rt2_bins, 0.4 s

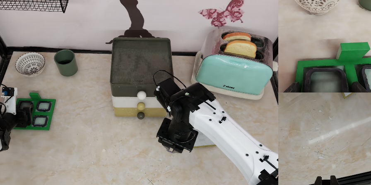R 272 -106 141, -12 9 -99, -42 -91 -3, 13. L 470 423 22, 84 -6 -55, -7 -100 0, 62. Camera 5 0 867, 54 -1 -84, 1 -100 2

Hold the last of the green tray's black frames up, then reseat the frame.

0 128 128 128 128 129 128 255 128 128 128 128 128 128 86
